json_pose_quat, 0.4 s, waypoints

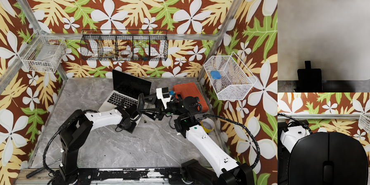R 213 -61 384, 4 99 13, 100 -4 0, 56. L 277 17 16, 17 -7 -98, -43 -90 -1, 53. Camera -119 -42 885, 62 -1 -78, -1 -100 0
{"right": {"position": [0.213, -0.061, 0.384], "rotation": [0.522, -0.476, -0.456, -0.541], "gripper": 0.056}, "left": {"position": [0.277, 0.017, 0.016], "rotation": [0.017, 0.970, -0.222, 0.094], "gripper": 0.053}}

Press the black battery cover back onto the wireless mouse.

{"right": {"gripper": 0.015}, "left": {"rotation": [0.016, 0.971, -0.222, 0.092], "gripper": 0.047}}
